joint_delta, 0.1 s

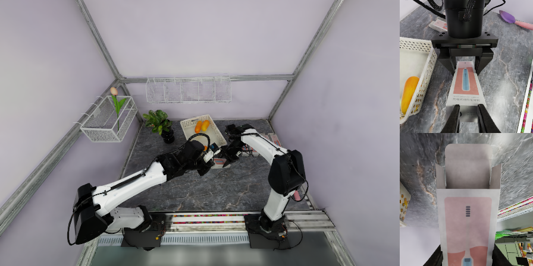R joints 22 109 91 -79 -32 80, 275 -96 135, -29 47 -84, -86 -50 2, 47. L joints -52 80 66 -27 6 5, 233 -29 220, 35 -66 -66, -87 -49 2, 19. Camera -47 22 791, 64 1 -77, 1 -100 0

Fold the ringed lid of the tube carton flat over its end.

R500501500501500502489 L504501492499502499501
